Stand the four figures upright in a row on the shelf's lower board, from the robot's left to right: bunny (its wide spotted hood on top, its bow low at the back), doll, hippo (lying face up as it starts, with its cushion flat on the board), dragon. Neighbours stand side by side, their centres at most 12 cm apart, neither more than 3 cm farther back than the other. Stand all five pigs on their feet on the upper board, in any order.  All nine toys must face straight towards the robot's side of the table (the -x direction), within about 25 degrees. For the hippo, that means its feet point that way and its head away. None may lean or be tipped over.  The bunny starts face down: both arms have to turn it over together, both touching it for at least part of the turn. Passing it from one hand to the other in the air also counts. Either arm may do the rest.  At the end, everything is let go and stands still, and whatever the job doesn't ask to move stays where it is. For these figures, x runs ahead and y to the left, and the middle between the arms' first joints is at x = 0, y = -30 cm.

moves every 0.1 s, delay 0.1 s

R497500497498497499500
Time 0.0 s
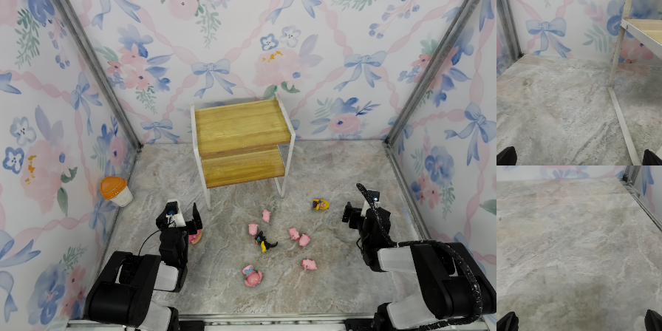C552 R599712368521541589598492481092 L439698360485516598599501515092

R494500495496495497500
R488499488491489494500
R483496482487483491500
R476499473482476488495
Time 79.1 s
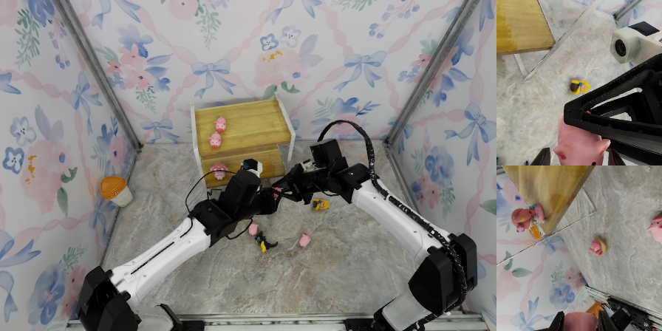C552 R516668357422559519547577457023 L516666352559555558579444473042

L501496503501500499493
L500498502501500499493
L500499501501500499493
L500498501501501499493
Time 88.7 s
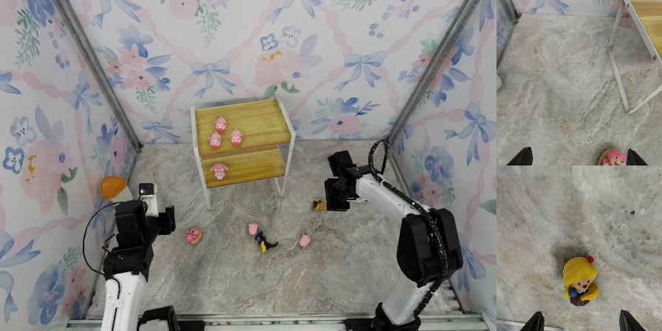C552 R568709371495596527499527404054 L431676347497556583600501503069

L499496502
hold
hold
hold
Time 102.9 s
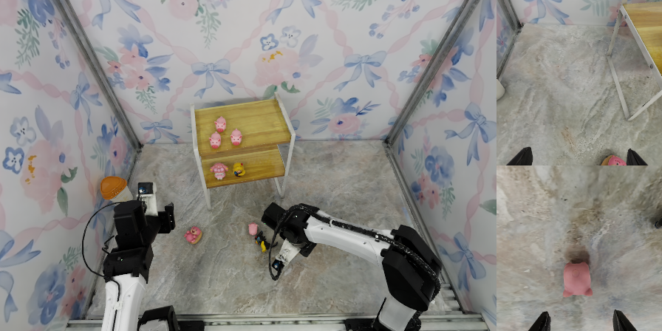C552 R542711335522594526424500565044 L431674347496553585600502503070

hold
R498507505501497501505
R495514511503494503505
R499523511502494503500
R503528511502496502500
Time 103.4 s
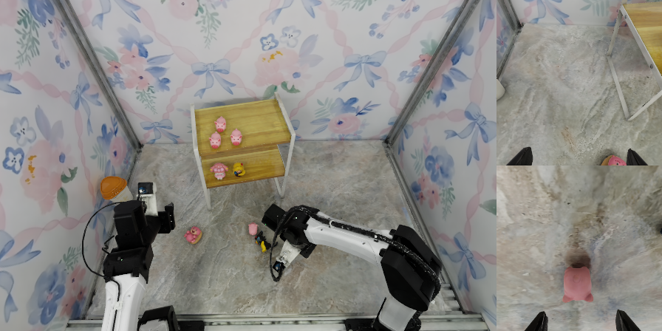C552 R542714335521594526422500563049 L431674347496553585600502503070

R505527511501498502500
R504526510501499501500
R501522509
R500520507500500500500
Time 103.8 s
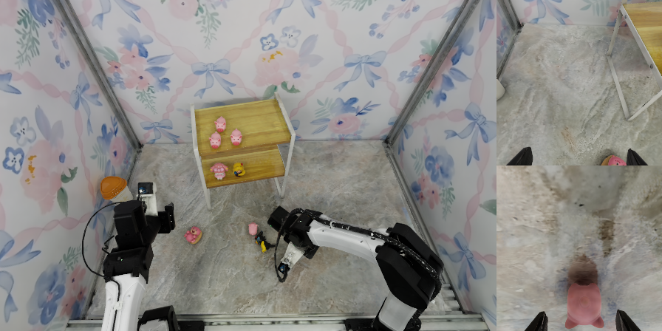C552 R546720337521594527421500561049 L431674347496553585600502503070

R499517505
R499515504
R500513503
R501512502
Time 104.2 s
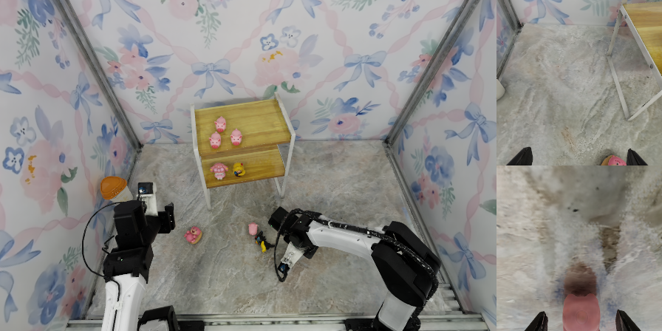C552 R546723338520594527421499561049 L431674347496553585600502503070

R501511502
R501510501
R500509501498500499495
R500509501498500498495
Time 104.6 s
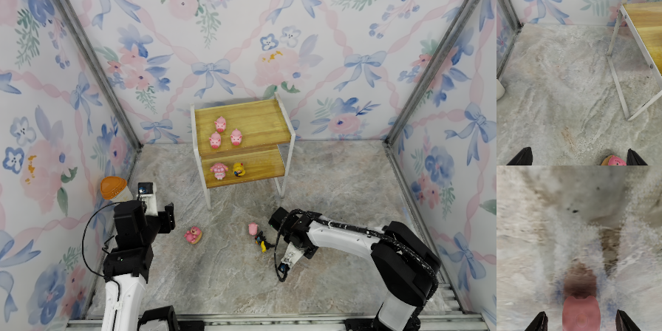C552 R546723338520594528421499561048 L431674347496553585600502503070

R500508501499500499493
R499504502500500500493
R498499502501500501493
R499499501500500500493
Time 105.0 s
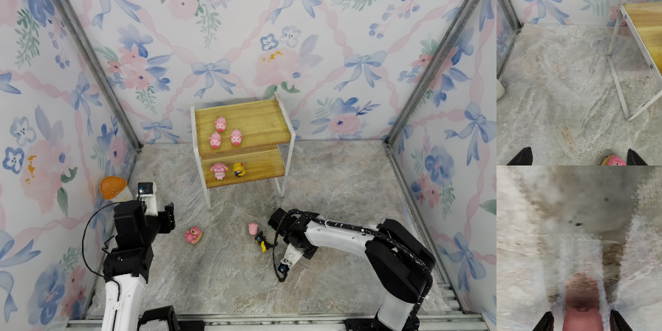C552 R546726338521594526421501561039 L431674347496553585600502503070

R500499500500500500493
R500499500500500500493
R500499500500500500493
R500499500500500500493
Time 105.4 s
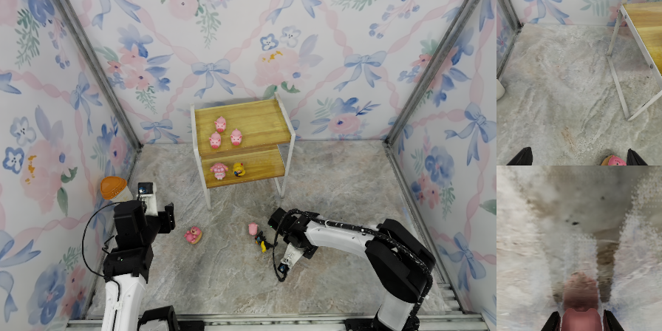C552 R546726338521594526421500561029 L431674347496553585600502503070

R500499500500500500493
R500499500500500500493
R500499500500500500493
R500499500500500500493
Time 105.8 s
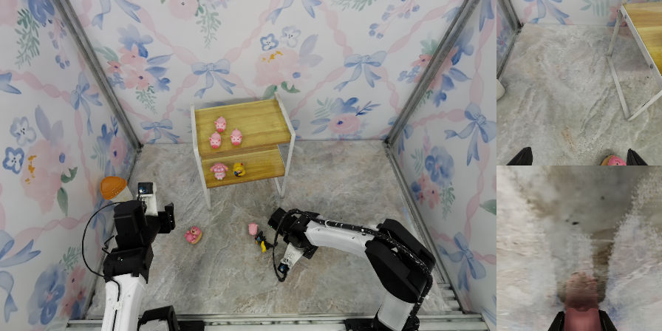C552 R546726338521594526421500561022 L431674347496553585600502503070

R500499500500500500495
R500497500500500500495 L508501499499502500500
R500494500500500500506 L516501498498503500500
R500485500500502501500 L533503495495506501500
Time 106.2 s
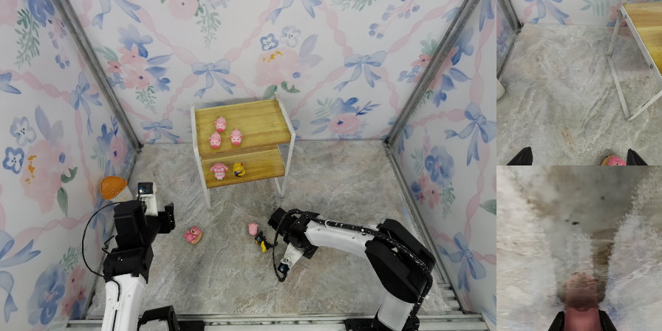C552 R546726338521594526421501561022 L431674347496553585600502503070

R500476501499504502500 L547504491493509502500
R499468501497515507500 L554503487491509504500
R500464500495525511500 L554502485490507505500
R502469496490541516500 L553504485490505508495
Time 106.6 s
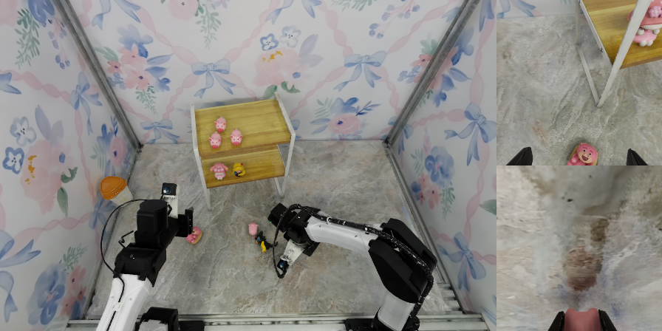C552 R546721339521595523425501566022 L449675345507558581599504488070

R503475490486552519500 L552507484489504510495
R502481487482561519500 L553508484490505512493
R499483485479565519500 L555505484492505514494
R495484486476568517500 L559504484495508515493
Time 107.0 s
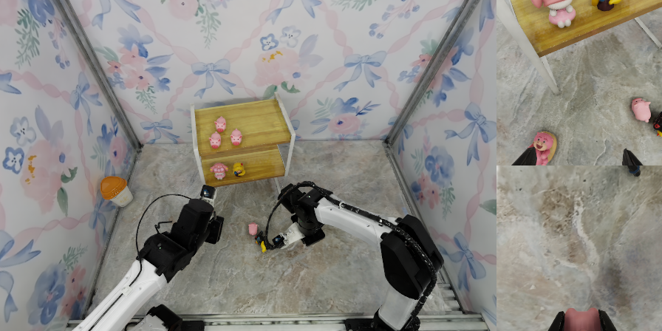C552 R548714339510599504464499593022 L472677341513568572596511473062

R493486486473569516500 L562503484496510517494
R492487487471568514500 L564503485498512518493
R491486489470567513500 L566502486500513519493
R490484493469565511500 L567502486503515519493
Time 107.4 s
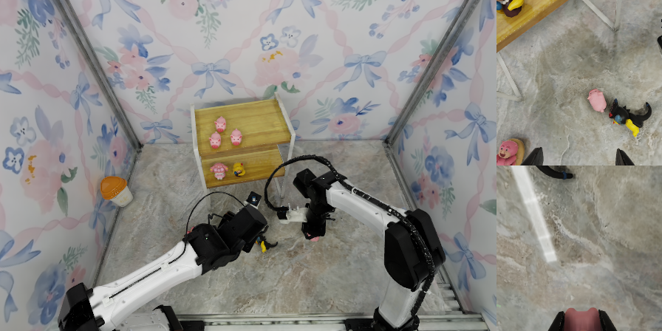C552 R548709337489598483528520594022 L497678336514573566587523456053

R490483496468563511500 L567502486504516520495
R490483498467561510500 L570501486507518519500
R490482500465560510500 L573501487508519518500
R490481502463558510500 L565505489508518516500
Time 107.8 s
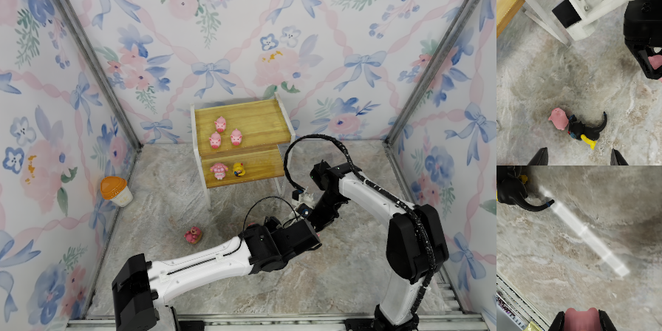C552 R547705337465589471572546552022 L524679331516573566572537441047

R490481503461557510500 L557508492508515514500
R491481504460555511500 L535511497506510511500
R492482503458554512500 L521511500504506509500
R495486500460547511500 L508506501503503506500
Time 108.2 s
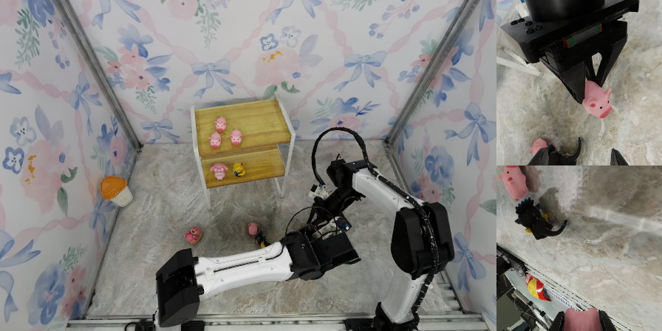C552 R547700340441575470580559489022 L542682329519572567558547434047

R497487501465540511500 L504501501503502504500
R497488502475528509500 L501499500503501503500
R498490501484520507500 L501499500502501503500
R497490501491511505500 L501500500502501503500
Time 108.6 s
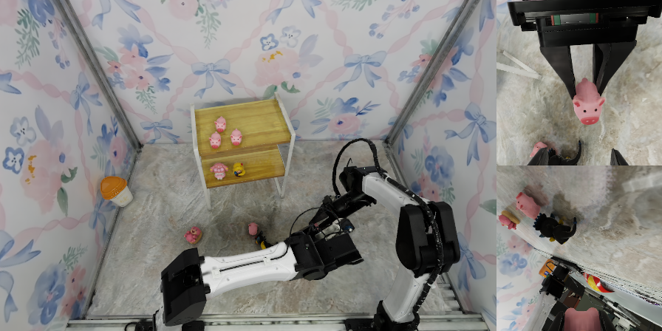C552 R547699340425560473563552443022 L544683329519571567556549433047

R496492500496507504500 L501500499502501503500
R496491500499504504500 L500501499501501503500
R496492500500503503500 L500503498
R497492499500502503500 L499502498
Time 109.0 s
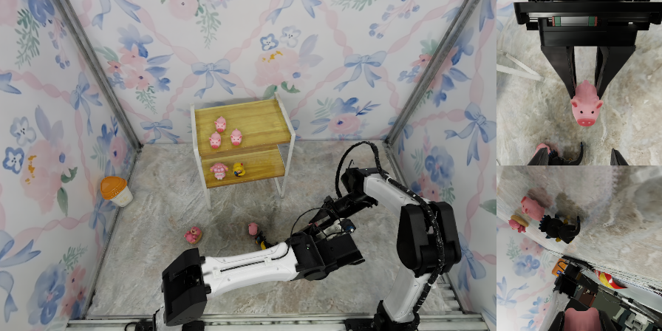C552 R547698340423558474559550436022 L544683330518571568555550434047

R497492499501502503500 L498502499
R498493499
R499495500
R499498501
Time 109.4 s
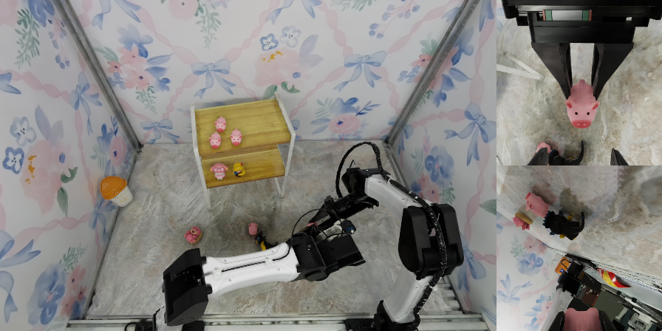C552 R547696340421556476556551435022 L544683329518571568554551433047

hold
hold
hold
hold
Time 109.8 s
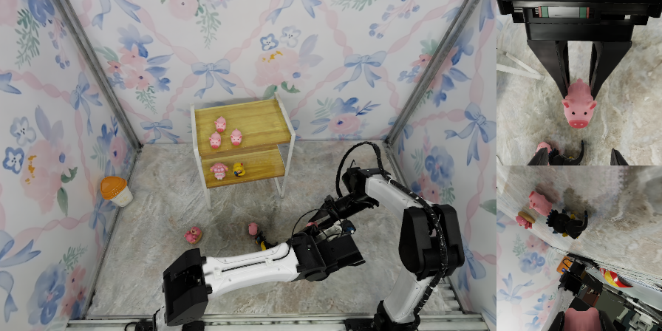C552 R546696340420556476556552435022 L544683329517571568554551433047

L503503506501501500500
L506506512502502501500
L508512518
L510518521
L507519523
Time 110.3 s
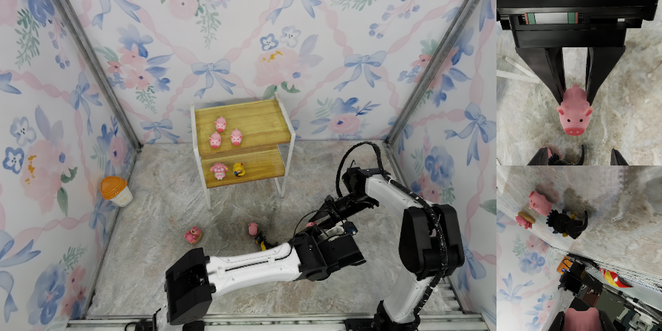C552 R546696340420556476556552435022 L546685331518570569551553432047

L504519521500499499500
L503516516
L502516511
L501514507
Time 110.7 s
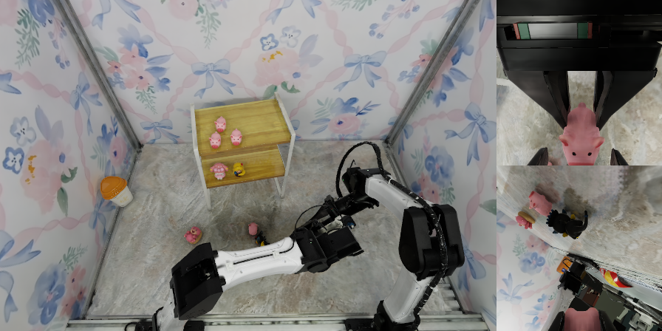C552 R546696340420556476556552435022 L547689337517569570552554434047

L500513505498500500500
L500511504
L499511503
L499509503498500500495
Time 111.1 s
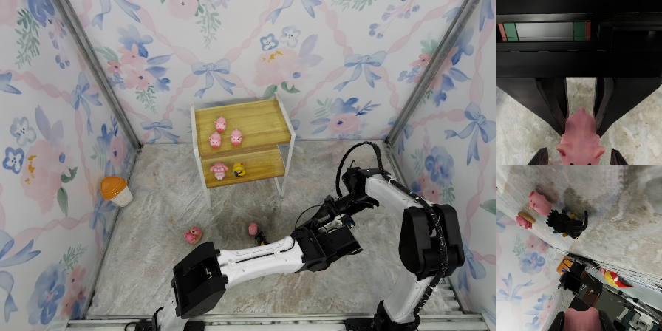C552 R546696340420556476556552435022 L547691338516569570552554434047

L499507503498500499495
L499507502498500499493
L500507502498500499493
L499507502498500500493
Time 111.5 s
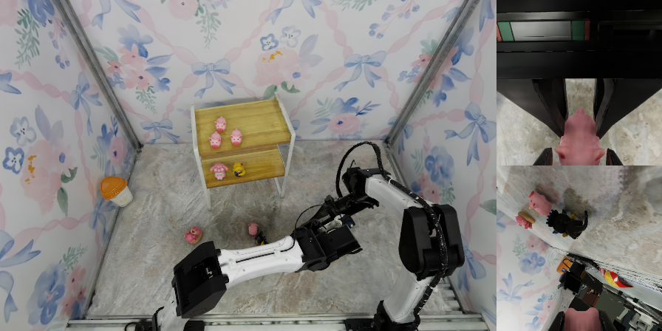C552 R546696340420556476556552435022 L547691338517570570552554434039

L500505501499500500493
L500504500499500500493
L500502499500500500493
L500501499500500500493
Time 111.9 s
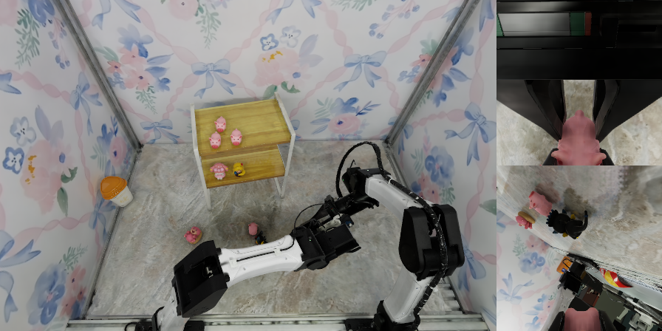C552 R546696340420556476556552435022 L547692338517570569552553433029

L500501499500500500493
L499501499500500501493
L499501499500500501495
R500500499499500500522 L499501499500500501495
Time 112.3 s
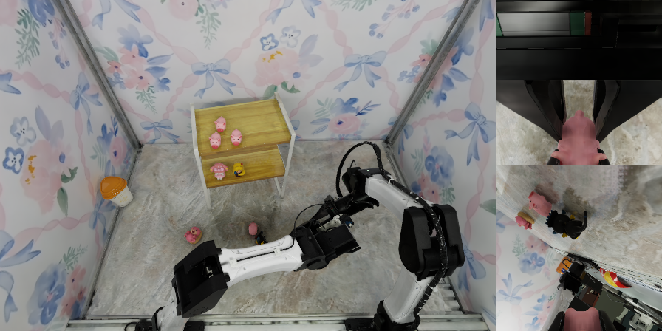C552 R546696340421556476556552435022 L547692338517570569552553433026

R500500499499500500522 L499501499500500501506
R500500500499500500514
hold
R502499500
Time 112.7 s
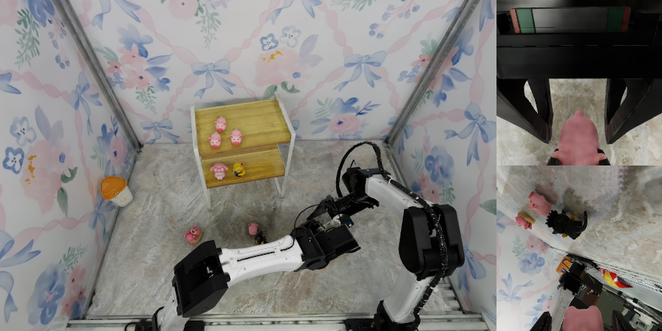C552 R546696340421556476556552435043 L547693338517570569552553433026

R505497501
R511492504501499500500
R517487506503498500500
R515486507512491501500 L497493495500498498500
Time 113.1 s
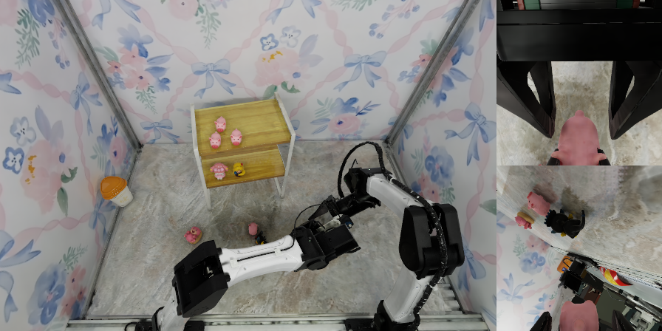C552 R548695341420555476555551434043 L547693338516571569552553433026

R512488504519485501500 L495487488501497497500
R499497501531473502500 L486471478502492492500
R489505500541465503500 L478453468504488488500
R481511500550459505510 L467430464507483482500
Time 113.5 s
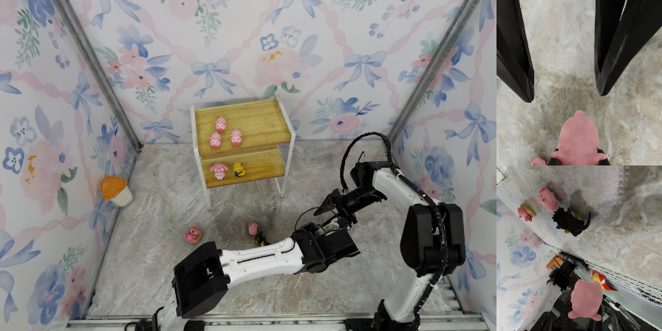C552 R551692343422558477561564453043 L544693335514571569554553434026

R475513502556455506510 L459415467509478477500
R476514505559454508513 L449413481510473475500
R476512507560453509509 L442418492510471475500
R476508509561453509513 L443421511510471474500
